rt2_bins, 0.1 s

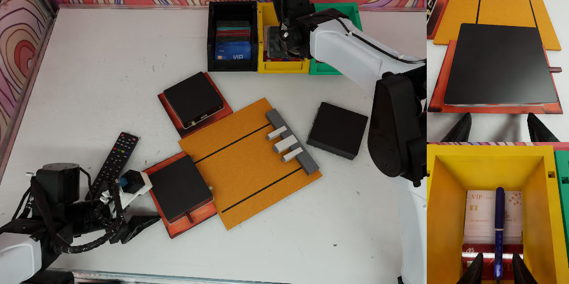R 572 -125 57, 61 -2 -79, -1 -100 1, 34. L 184 177 26, 34 -69 -63, -86 -50 8, 61. Camera 18 3 696, 42 6 -91, 2 -100 -5

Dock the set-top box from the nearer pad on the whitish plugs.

0 128 128 128 128 128 128 160 128 128 128 128 128 128 82
